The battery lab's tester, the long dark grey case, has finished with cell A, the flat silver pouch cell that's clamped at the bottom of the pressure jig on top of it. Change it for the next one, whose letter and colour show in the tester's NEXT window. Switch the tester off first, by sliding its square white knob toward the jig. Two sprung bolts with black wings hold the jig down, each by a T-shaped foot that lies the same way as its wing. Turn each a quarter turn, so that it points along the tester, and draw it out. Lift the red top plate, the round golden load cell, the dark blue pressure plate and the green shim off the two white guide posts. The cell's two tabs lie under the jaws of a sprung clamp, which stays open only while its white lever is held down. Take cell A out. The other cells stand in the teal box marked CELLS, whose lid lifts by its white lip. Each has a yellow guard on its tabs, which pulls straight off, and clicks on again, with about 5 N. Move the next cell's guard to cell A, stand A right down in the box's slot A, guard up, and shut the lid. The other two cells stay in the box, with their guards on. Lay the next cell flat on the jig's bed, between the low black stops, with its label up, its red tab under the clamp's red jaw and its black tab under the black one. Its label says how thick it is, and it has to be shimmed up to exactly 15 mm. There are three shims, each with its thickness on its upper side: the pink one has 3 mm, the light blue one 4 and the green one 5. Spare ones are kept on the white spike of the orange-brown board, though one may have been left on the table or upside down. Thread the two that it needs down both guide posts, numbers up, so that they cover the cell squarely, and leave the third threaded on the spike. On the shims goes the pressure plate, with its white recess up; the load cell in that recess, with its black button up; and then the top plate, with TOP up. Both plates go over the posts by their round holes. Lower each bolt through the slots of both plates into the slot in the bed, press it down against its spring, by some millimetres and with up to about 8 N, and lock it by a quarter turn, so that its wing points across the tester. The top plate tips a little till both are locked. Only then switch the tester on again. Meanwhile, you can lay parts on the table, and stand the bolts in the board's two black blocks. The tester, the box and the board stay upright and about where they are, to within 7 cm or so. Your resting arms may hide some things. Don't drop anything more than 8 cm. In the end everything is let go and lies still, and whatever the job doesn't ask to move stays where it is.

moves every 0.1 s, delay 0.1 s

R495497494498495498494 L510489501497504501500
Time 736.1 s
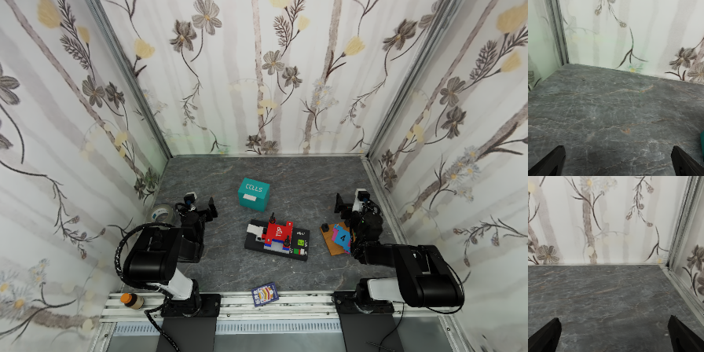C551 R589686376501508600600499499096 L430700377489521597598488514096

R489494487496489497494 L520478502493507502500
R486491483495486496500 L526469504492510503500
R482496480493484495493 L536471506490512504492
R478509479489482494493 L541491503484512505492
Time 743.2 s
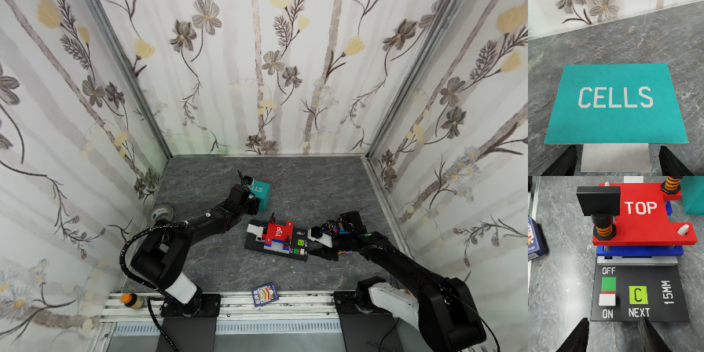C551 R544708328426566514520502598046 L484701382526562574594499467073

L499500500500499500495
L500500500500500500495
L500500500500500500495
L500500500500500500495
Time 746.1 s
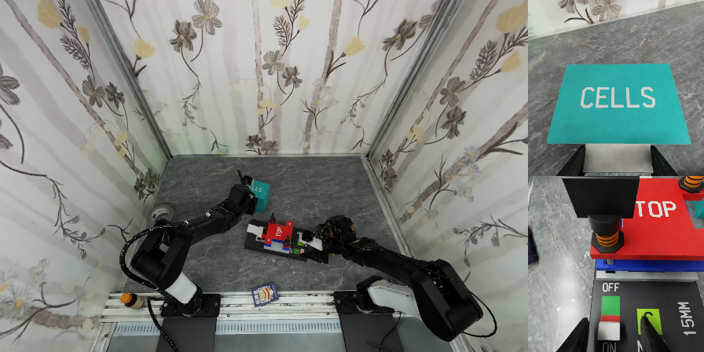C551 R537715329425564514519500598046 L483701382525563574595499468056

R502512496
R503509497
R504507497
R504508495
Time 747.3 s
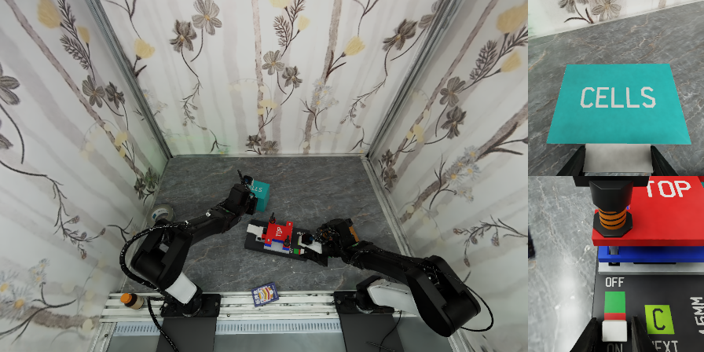C551 R537718327425565515520500598027 L483701382525563574595499468056

R500500499500500500488
R500500500500500500488
R500500499499500500489
R500500499500500500494
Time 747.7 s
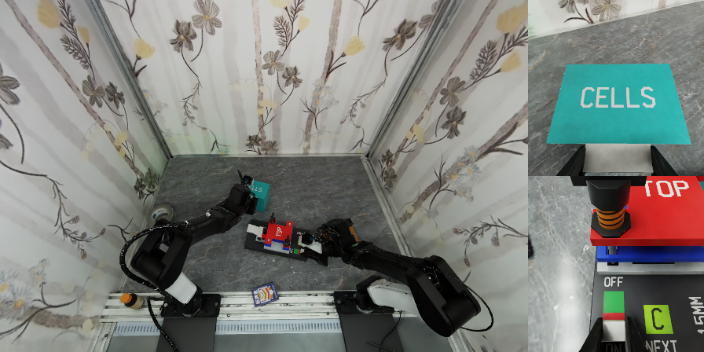C551 R537718328425565516520500598020 L483701382525563574595499468056

R500500499500500500494
R500500499500500500494
R500500499499500500504
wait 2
R494500500
R490500501
R486500502
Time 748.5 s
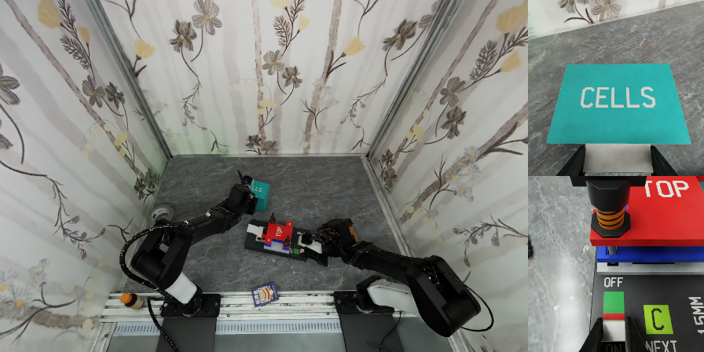C551 R537718328425565516521500598020 L483701382525563574595499468056

R489499502
R490499502
R490500502
R488499502
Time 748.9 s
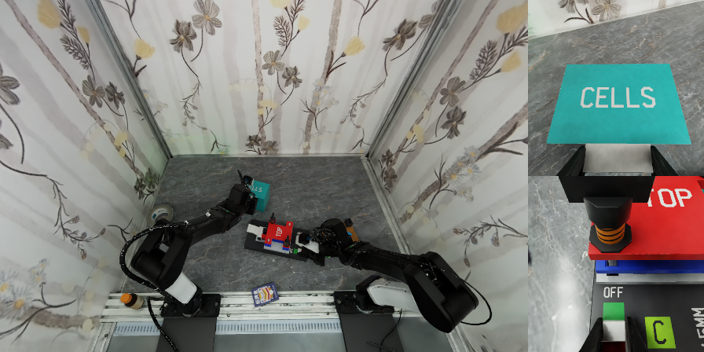C551 R534718328425564516521500598020 L483701382525563574595499468056

R487499503
R488499503
R490500502
R493500501
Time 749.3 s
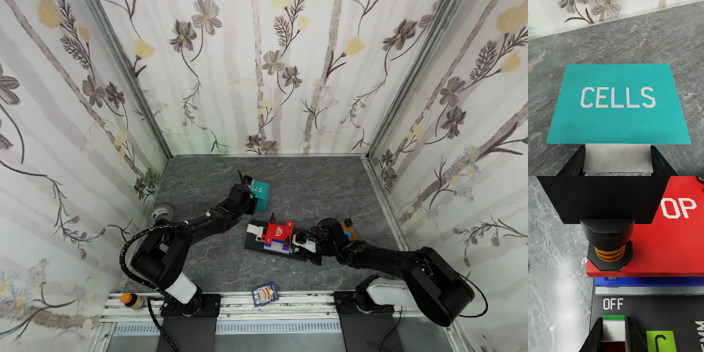C551 R531718329425564516521500598020 L483701382525563574595499468056

R495500501
R496500501
R496499501
R496499501
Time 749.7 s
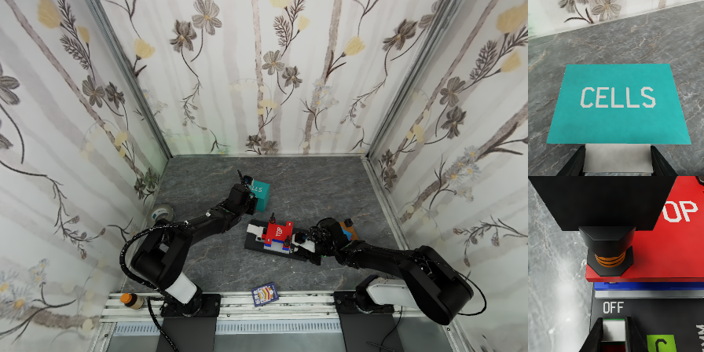C551 R531718329425564516521500598020 L483701382525563574595499468056

R497500501499499500524
R497499501500499500524
R498499501500499500516
hold
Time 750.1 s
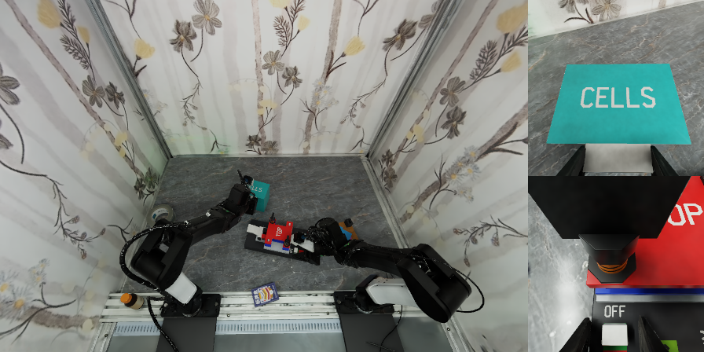C551 R530718329425565515520501598043 L483701382525563574595499468056

hold
hold
hold
hold
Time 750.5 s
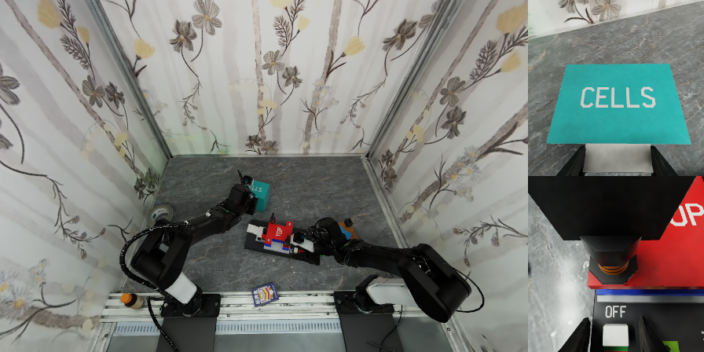C551 R530718329425565515520501598043 L483701382525563574595499468056

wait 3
R508487499 L501495503502501499500
R517475497 L502490505504501498500
R520470496 L502487506505500498500
R517470493496505498500 L503481510507500497500
R514477488490509495500 L505474514509500496500
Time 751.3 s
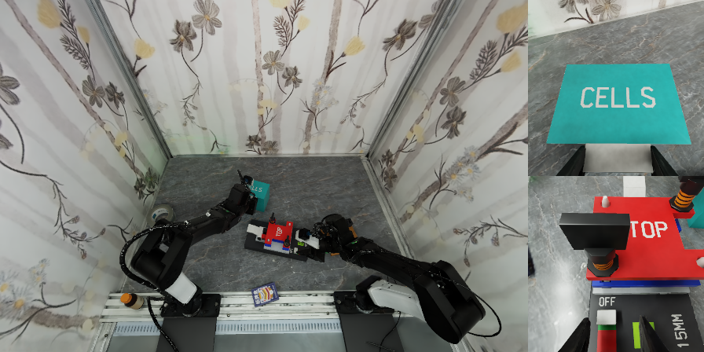C551 R535709330425563519523498597043 L483701382525563574595499468056

R511482489485516493500 L507465520511500496500
R508485494484521491500 L509457526513500495500
R506490497483524490500 L511452533505500498500
R506491500483526489500 L512452536497501501500
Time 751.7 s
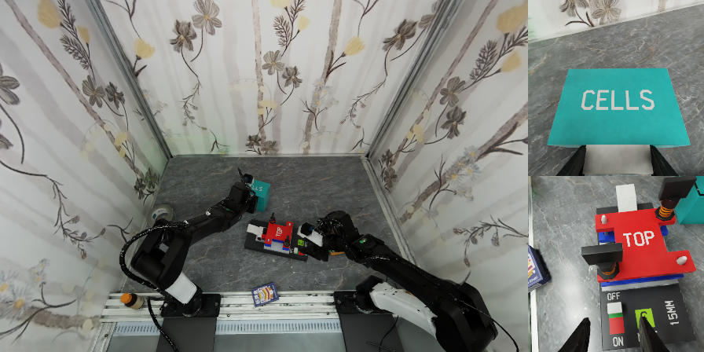C551 R535702328429568520532506594043 L484698384525562574595499468056

R506490503484528489500 L511460535488501504500
R505488504485529490500 L506477528481501506500
R505489505486530490500 L502490521476501508500
R505490505486530489500 L500494520474500509500
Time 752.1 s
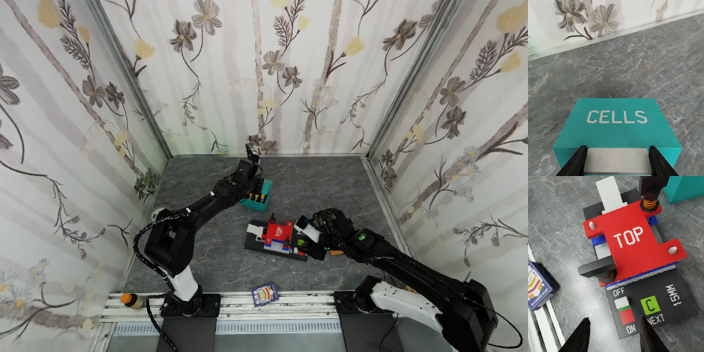C551 R534697327442578523554516582043 L490685396522573564595499468056

R505489506486530489495 L500496520474500509500
R504488507487530490495 L499498519473500509500
R504488506487529490500 L498500520482500506500
R503489504488529490500 L498502520490500503500
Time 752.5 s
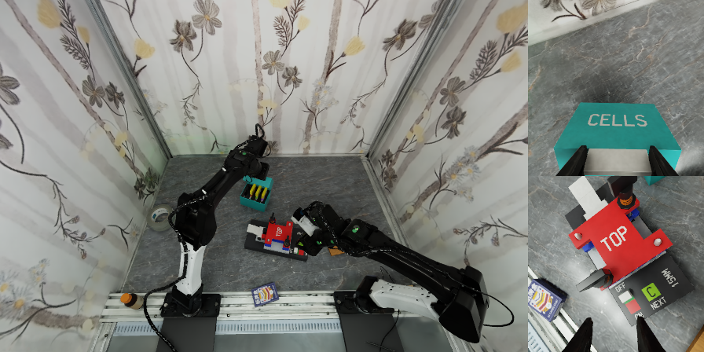C551 R532692328456587523574520564039 L494683406516588546595500468056

R502489504488528490500 L497506519497500500500
R502489503488528490500 L500507525502500499500
R502489503488528489500 L502510529505499497500
R501489502488528489500 L503512530507499497500
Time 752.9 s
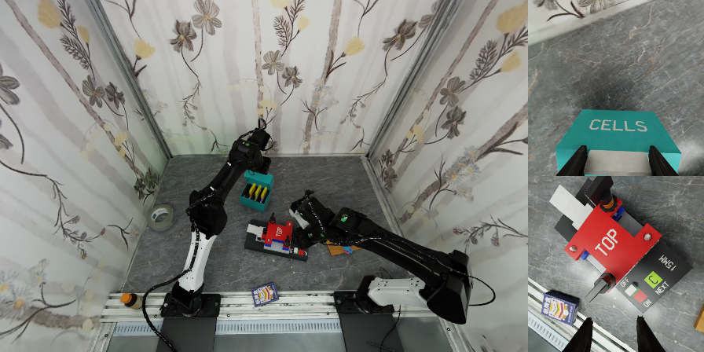C551 R529687329468593520588521543039 L495684411516588544595499468056

R500490501488528489500 L504515529506499497500
R501491501488528489500 L504518530505499498500
R501493500488527488500 L502517525503499499500
R500494500488527488500 L499515518
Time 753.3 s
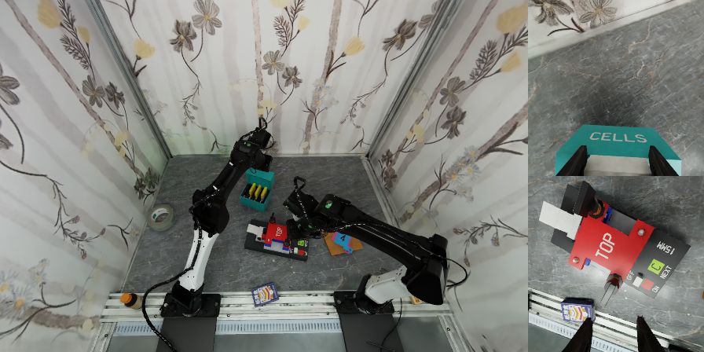C551 R525683330480597513597518518039 L498686417518585549594499467056

R501498499488526487500 L495513510
R502502498488525487500 L494511507
R506504496492519489500 L494511507
R508507495494515491500 L494511507
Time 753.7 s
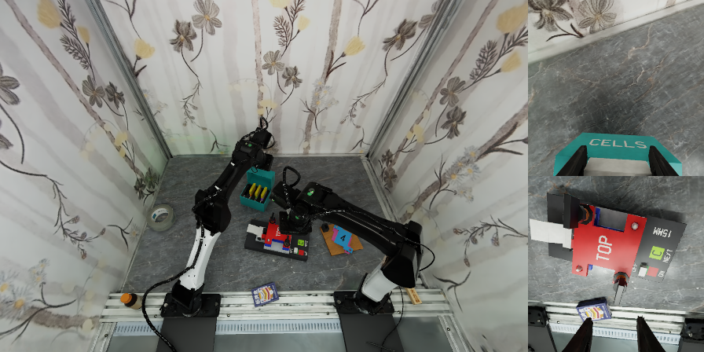C551 R522683332490599505599510495039 L498686418518585550594499467056

R508507494495511493500 L494511506
R506508497496510494500 L493510504
R503509498496509494500 L493509503
R503509498496509495500 L494508501
